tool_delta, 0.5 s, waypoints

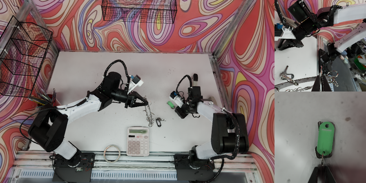R 248 917 403, -31 91 29, 74 4 67, 9. L 46 713 350, 96 18 -23, -5 -67 -74, 1. Camera 932, 1 87 50, 100 -1 0

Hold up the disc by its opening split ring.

R514504496499544495499 L499500500501501500499
